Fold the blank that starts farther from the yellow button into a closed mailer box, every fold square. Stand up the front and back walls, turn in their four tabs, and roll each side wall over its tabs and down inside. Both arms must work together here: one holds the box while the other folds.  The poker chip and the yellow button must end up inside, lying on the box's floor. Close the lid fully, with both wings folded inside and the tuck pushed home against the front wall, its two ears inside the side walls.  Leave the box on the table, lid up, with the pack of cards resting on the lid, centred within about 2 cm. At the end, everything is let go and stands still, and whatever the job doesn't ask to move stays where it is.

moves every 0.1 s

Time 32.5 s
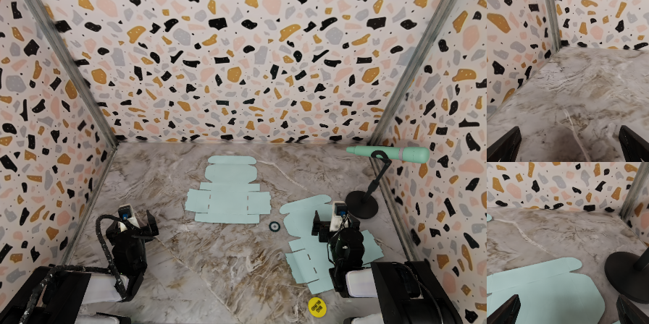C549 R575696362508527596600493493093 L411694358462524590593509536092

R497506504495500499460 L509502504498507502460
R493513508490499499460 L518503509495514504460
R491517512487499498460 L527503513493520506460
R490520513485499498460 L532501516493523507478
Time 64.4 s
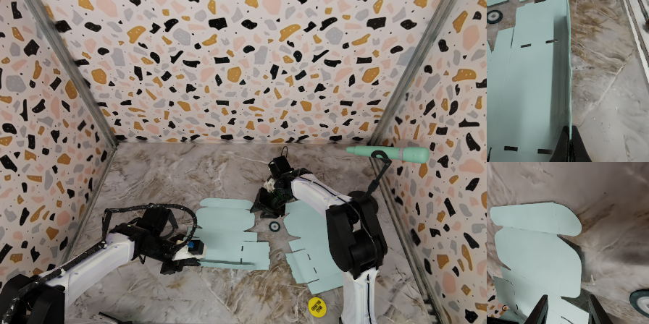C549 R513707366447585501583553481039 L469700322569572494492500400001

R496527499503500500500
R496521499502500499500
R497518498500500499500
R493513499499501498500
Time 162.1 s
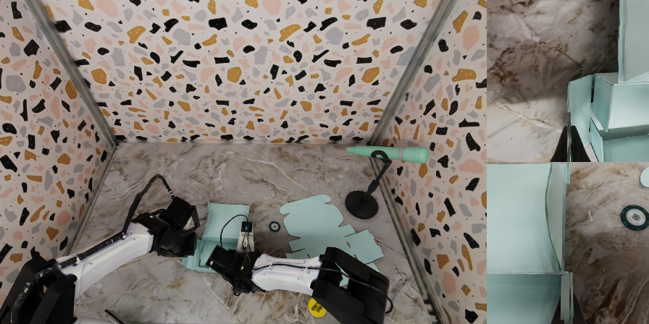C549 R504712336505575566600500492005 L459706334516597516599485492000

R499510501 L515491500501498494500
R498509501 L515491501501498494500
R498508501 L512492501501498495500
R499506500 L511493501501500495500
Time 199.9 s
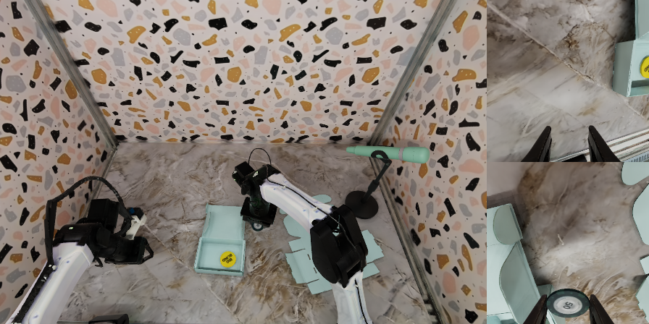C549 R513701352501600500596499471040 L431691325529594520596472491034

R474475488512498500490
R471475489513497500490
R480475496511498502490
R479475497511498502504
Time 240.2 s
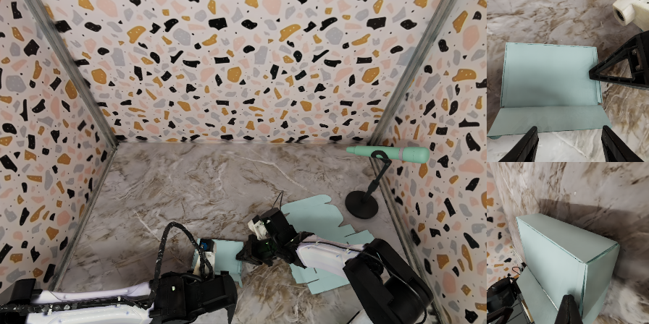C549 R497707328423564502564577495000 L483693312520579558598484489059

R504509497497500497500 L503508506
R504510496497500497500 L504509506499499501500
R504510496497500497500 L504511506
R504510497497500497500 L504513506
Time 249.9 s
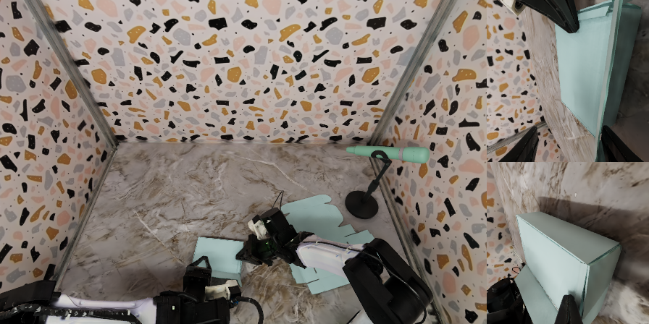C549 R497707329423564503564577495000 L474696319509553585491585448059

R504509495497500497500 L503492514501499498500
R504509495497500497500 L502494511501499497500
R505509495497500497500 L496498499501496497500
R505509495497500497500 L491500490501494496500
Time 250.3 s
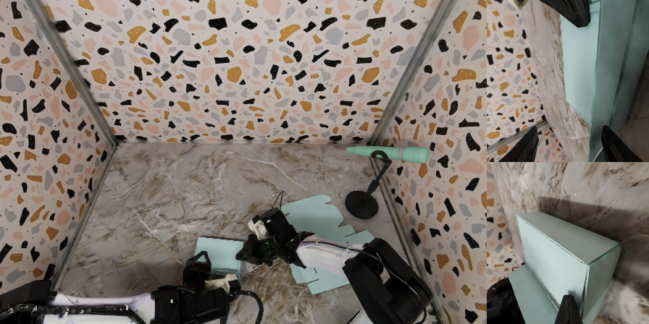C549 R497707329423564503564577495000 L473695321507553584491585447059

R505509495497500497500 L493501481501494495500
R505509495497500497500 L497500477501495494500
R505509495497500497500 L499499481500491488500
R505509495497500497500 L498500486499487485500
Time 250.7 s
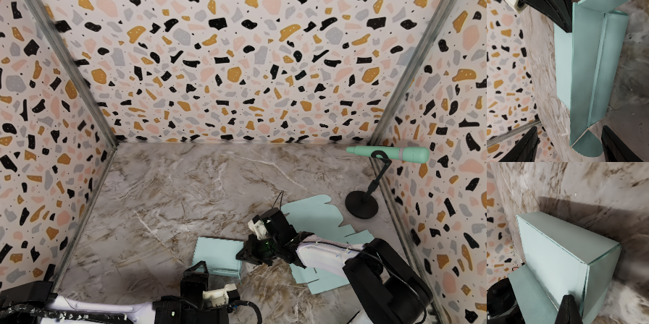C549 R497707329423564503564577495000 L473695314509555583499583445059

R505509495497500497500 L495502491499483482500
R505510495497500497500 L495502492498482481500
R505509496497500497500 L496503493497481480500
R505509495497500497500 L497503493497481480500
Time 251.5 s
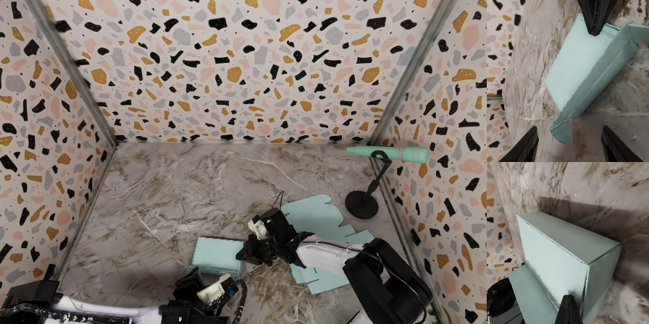C549 R497707329423564503564577495000 L473694310505560580547569445059

R505509495497500497500 L499505493494482479500
R505509495497500497500 L498506493494483480500
R505510495497500497500 L499505493495483480500
R505509495497500497500 L499504493495483480500
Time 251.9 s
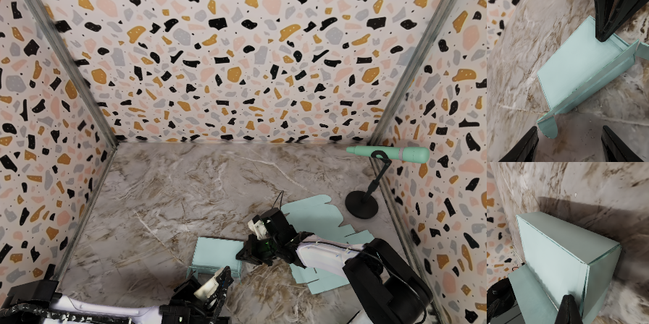C549 R497707329423564503564577495000 L474695309506563577566556450059

R505510495497500497500 L500503493495482479500
R505509495497500497500 L499503494494482479500
R505509495497500497500 L499503493494482479500
R505510495497500497500 L499503493494483479500
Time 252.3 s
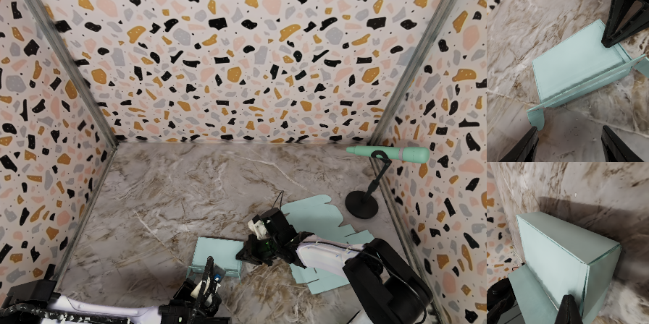C549 R497707329423564503564577495000 L474696307507567574585535460059

R505509496497500497500 L499502495496487485500
R505509496497500497500 L498501497498492491500
R505509496497500497500 L498501498499495496500
R504509495497500497500 L498501498499497498500
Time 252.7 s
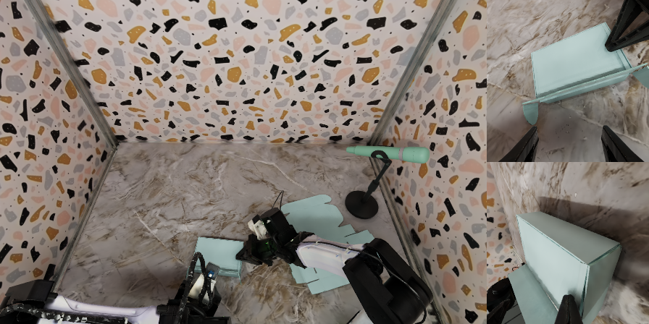C549 R497707329423564503564577495000 L474696306507568573591526467059

R504509495497500497500 L498501498
R505509495497500497500 L498501498
R505509495497500497500 L498501499
R505509495497500497500
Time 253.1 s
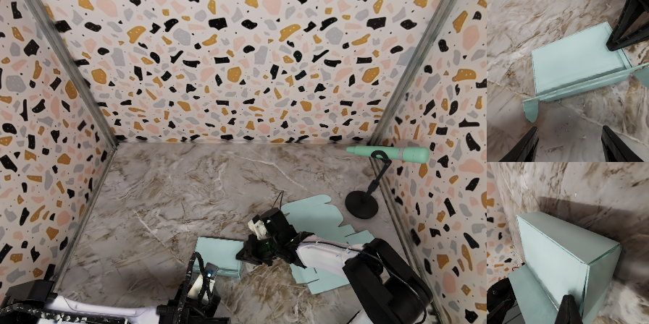C549 R497707329423564503564577495000 L474696306507569572591524468059

R505510495497500497500 L499501498499496495500
R505509495497500497500 L500501497497491489500
R505509495497500497500 L501501496496487484500
R505509495497500497500 L501500496495485481500
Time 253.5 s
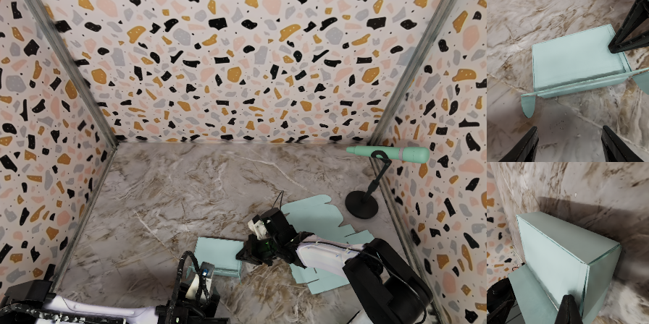C549 R497707329423564503564577495000 L474696305508570571596514475059

R505509496497500497500 L500500495495485479500
R505509495497500497500 L500500494495485478500
R505509495497500497500 L500501496496489485500
R505509495497500497500 L498505498498493492500
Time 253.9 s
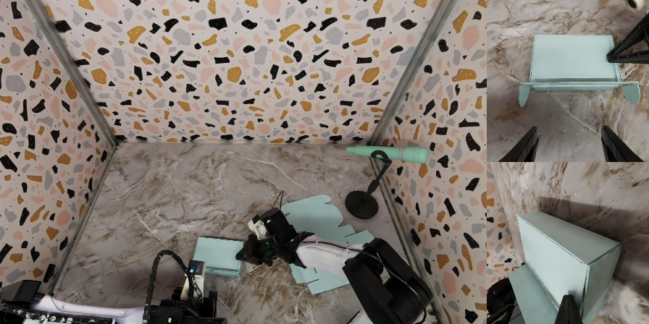C549 R497707329423564503564577495000 L475694304513572569599494488059

R505509495497500497500 L497507499499496498500
R505509495497500497500 L496507500
R505509495497500497500 L496507500
R505509496497500497500 L496507500
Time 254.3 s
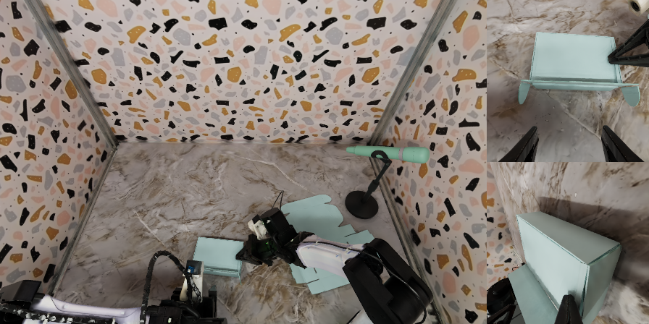C549 R497707329423564503564577495000 L475694304512572569599492491059

R505509495497500497500 L497506500
R505509495497500497500 L498504500
R505509495497500497500 L500503500
R505509495497500497500 L500502500
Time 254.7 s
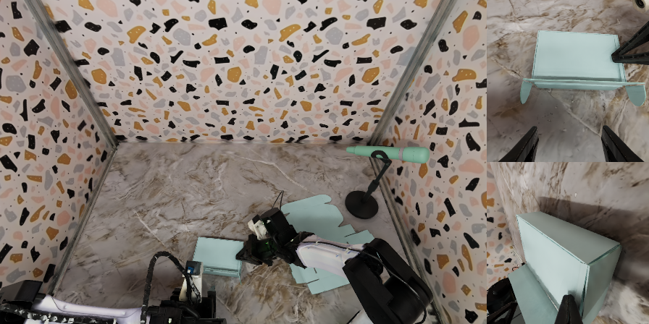C549 R497707329423564503564577495000 L474695304512572569599493491059

R505509495497500497500
R505510495497500497500
R505509495497500497500
R505509495497500497500 L492501503502500502479
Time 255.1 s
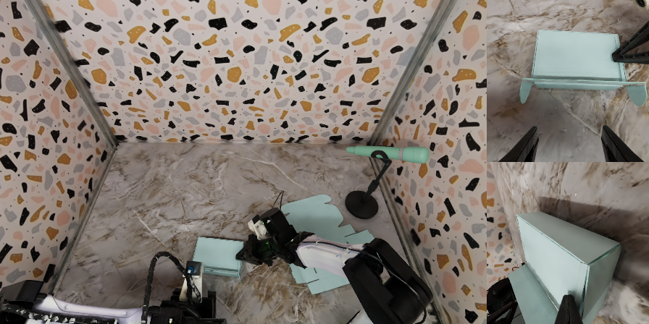C549 R497707329423564503564577495000 L474696304511572569599493491054

R505509495497500497500 L483501506504500504479
R505509495497500497500 L477501508505500504488
R505509495497500497500 L479497509505500503500
R505509495497500497500 L482493509506500502500
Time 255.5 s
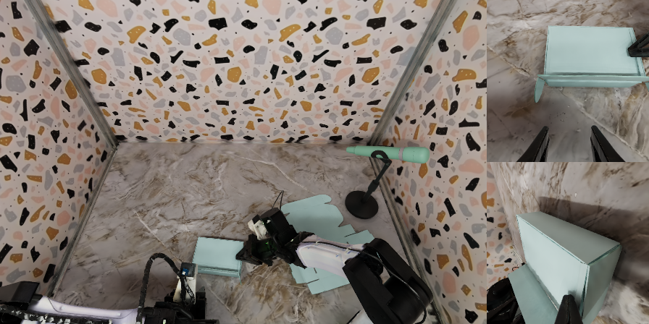C549 R497707329423564503564577495000 L468698304510572569599496490038

R505509495497500497500 L485493510506499502500
R505509495497500497500 L486494510506499502500
R505509495497500497500 L486494509506499503500
R505509495497500497500 L487494508505499502500
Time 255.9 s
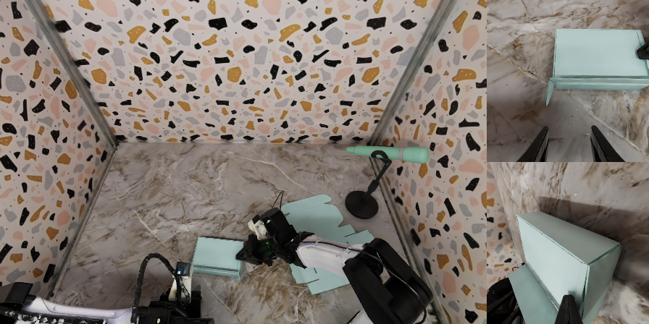C549 R497707329423564503564577495000 L465699305509570570599498490038

R505509495497500497500 L487495508505499502500
R505509496497500497500 L486496508504498501500
R505509495497500497500 L489495507504498501500
R505509495497500497500 L492494507504499501500
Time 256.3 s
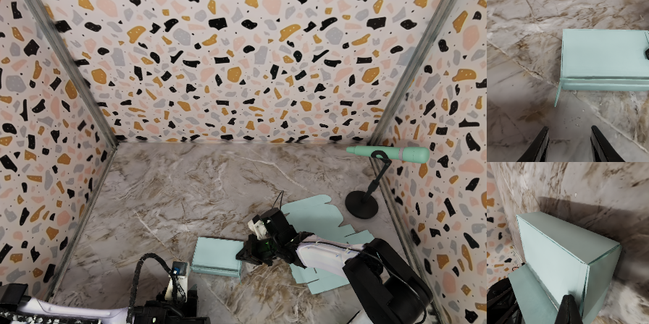C549 R497707329423564503564577495000 L463699306508570571600498491038

R505509495497500497500 L495493506504499501500
R505509495497500497500 L495493506504499501500
R505509495497500497500 L496493506504499501500
R505509495497500497500 L495493506504499501500
R505509495497500497500 L496494505503499501500
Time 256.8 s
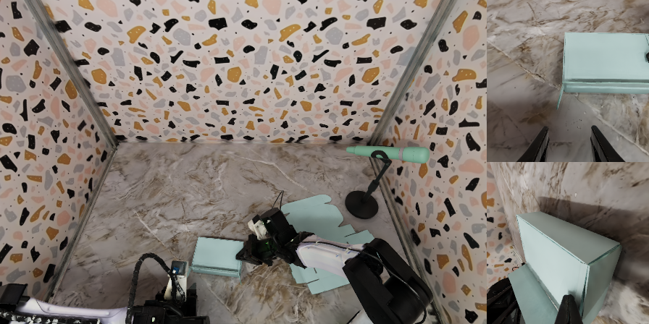C549 R497707329423564503564577495000 L463699306508569572600498491038

R505510495497500496500 L497496503
R505509495497500497500 L499498502
R505509496497500497500
R505509495497500497500
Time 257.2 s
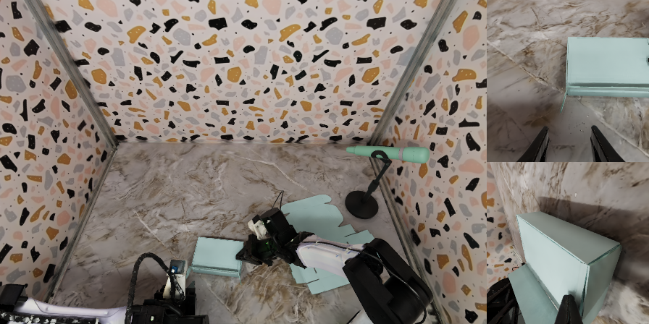C549 R497707329423564503564577495000 L462698307507568573600499491038

R505509495497500497500
R505509495497500497500
R505509495497500497500 L506502503500502498500
R505509495497500497500 L511505507500504497500
R505510495497500496500 L510510512500503497500
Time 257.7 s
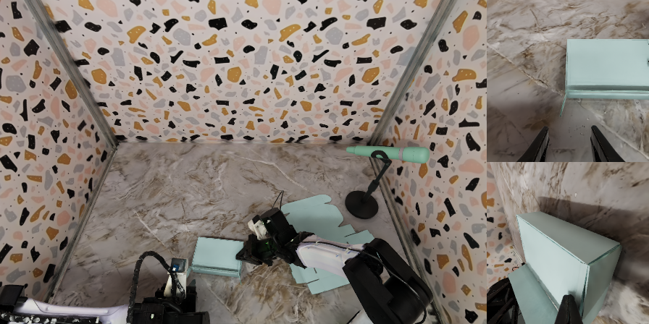C549 R497707329423564503564577495000 L462698309507567574600500491038

R505509495497500497500 L509514514500503497500
R505509496497500497500 L509511510499503497500
R505509495497500497500 L511511508499503497500
R505509495497500497500 L512510507498503496500
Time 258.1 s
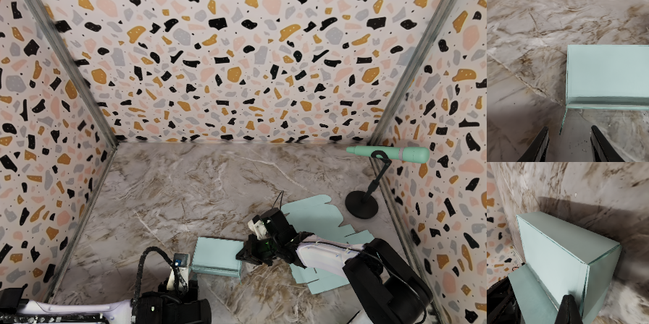C549 R497707329423564503564577495000 L462701314507566575600500491038

R505509495497500497500 L509513507498503497500
R505510495497500496500 L508513505497503497500
R505509495497500497500 L507511502497502498500
R505509495497500497500 L505510501497501498500
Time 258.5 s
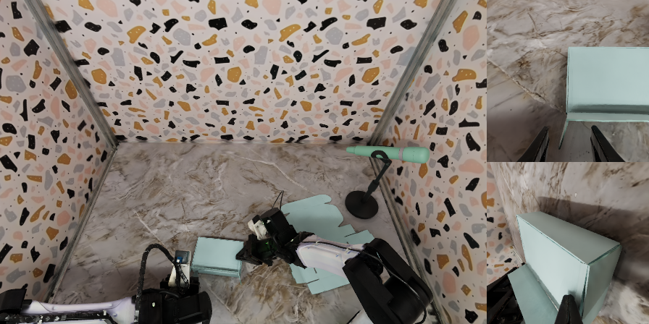C549 R497707329423564503564577495000 L462703316506565575600500491038

R505509496497500497500 L502511500497500499500
R505509496497500497500 L499511500497500499500
R505509495497500497500 L500510499497500499500
R505509495497500496500 L502508498497501498500
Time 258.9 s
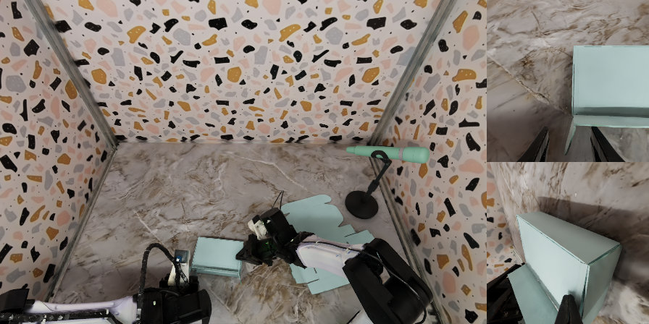C549 R497707329423564503564577495000 L461704317504566575600502493038

R505509495497500497500 L505507497497501497500
R505509495497500497500 L505506497497501497500
R505509495497500497500 L505506497497501497500
R505509495497500497500 L505506497497501497500
R505509495497500497500 L504506497497501498500
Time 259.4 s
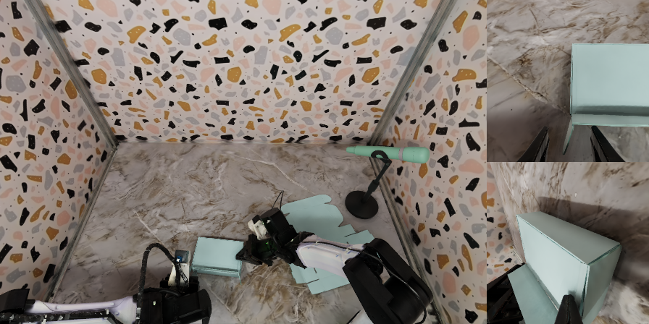C549 R497707329423564503564577495000 L461705317505566575600501492038

R505509496497500497500 L503504498
R505509496497500497500 L502502499
R505509495497500497500
R504509495497500497500
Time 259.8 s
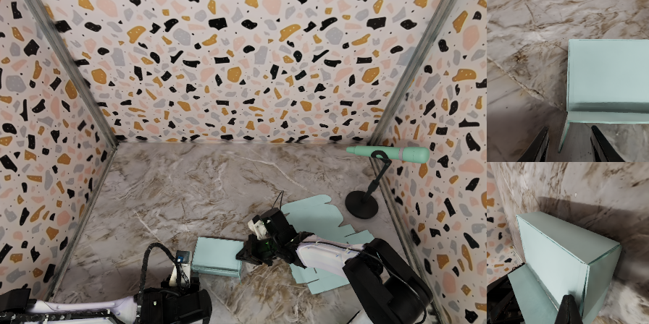C549 R497707329423564503564577495000 L462706316506568573600500491038

R505509495497500497500 L500500500500500500462
R505509496497500496500 L499500500500500500462
R505509495497500497500 L499500500500500500484
R505509496497500497500
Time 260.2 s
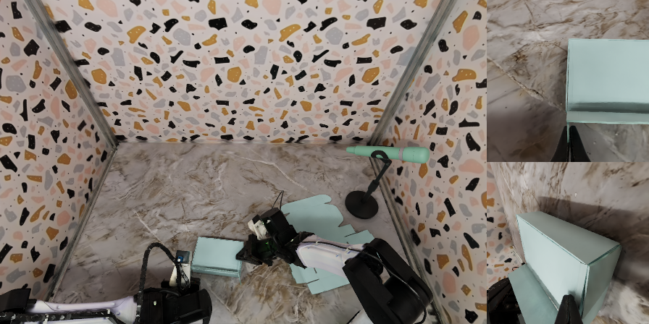C549 R497707329423564503564577495000 L462706316507568573600499491000

R505509496497500497500
R505509495497500496500
R505509495497500496500
R505509496497500497500
R505509495497500496500
R505509496497500496500
R505509496497500496500
R505509495497500496500
R505509495497500496500
R505509495497500496500
R505509495497500496500
R505509495497500497500
R505509496497500496500 L499500500500499500524
R505509495497500496500 L499500500500499500524
R505509495497500496500 L500500500500500500517
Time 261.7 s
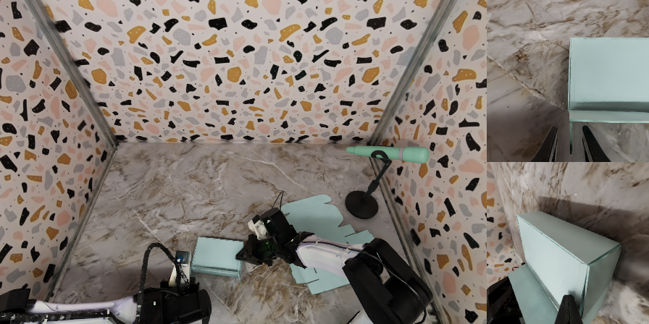C549 R497707329423564503564577495000 L461706316506568573600501491023

R505509495497500496500 L502499501
R505509496497500496500 L502499501
R505509496497500496500 L502499501
R505509496497500496500 L497496496500498500500
R505509495497500496500 L492494492500497502500
R505510495497500496500 L492489487500497502500
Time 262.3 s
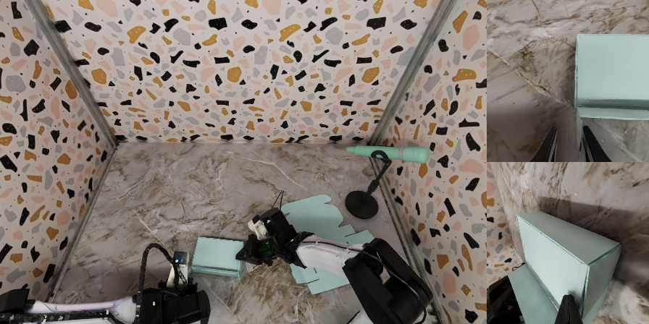C549 R497707329423564503564577495000 L459706315503569572600502493024

R505509495497500496500 L496482485
R505509495497500496500 L500476485503498499500
R505509496497500496500 L499475485503497499500
R505510496497500496500 L499480490503498499500
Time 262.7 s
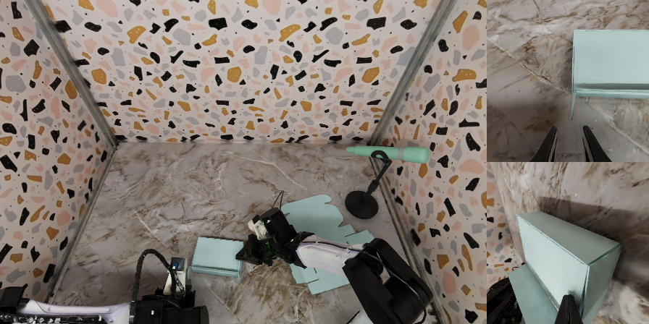C549 R497707329423564503564577495000 L460702309505570571600501492024

R505509496497500496500 L500484495503498499500
R505509496497500497500 L503487498503500499500
R505509495497500496500 L506488499503501499500
R505509495497500496500 L506489500503501499500
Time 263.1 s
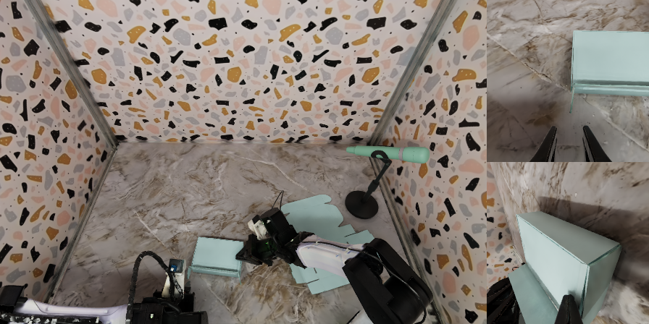C549 R497707329423564503564577495000 L460700308505570571600500493024

R505509496497500496500 L505490501503501499500
R505509496497500496500 L504491501503501499500
R505509496497500496500 L504491501503501499500
R505509495497500496500 L504491501503501499500
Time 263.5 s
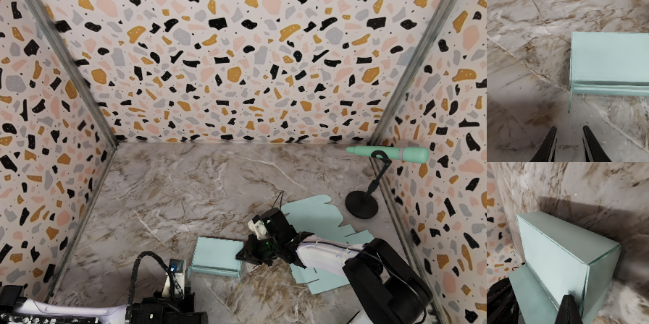C549 R497707329423564503564577495000 L460699308506569572600500492024

R505509495497500496500 L503493501503500499500
R505509496497500496500 L502495501
R505509496497500496500 L500498501
R505509495497500496500
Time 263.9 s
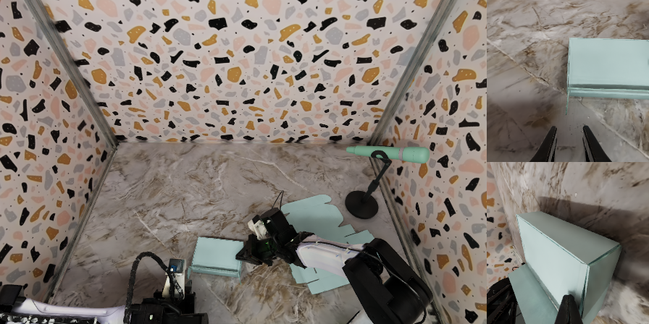C549 R497707329423564503564577495000 L461698308506568573600499493024

R505509495497500497500
R505509495497500496500
R505509495497500496500 L505503503500501499500
R505509496497500496500 L510506507500502498500
R505509496497500496500 L510511512500501498500
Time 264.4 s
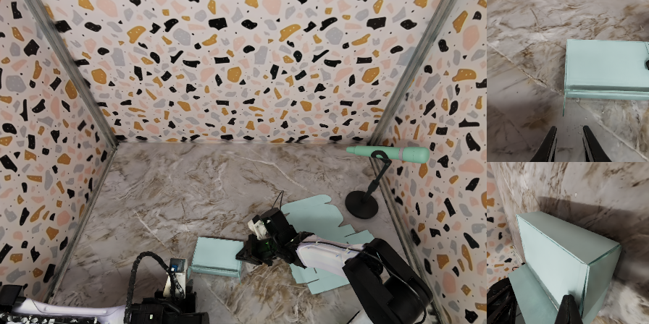C549 R497707329423564503564577495000 L462697308508567574600498492024

R505509496497500496500 L507516516500500499500
R505509495497500496500 L503517512
R505509496497500496500 L503517509499501500500
R505509496497500497500 L504515508
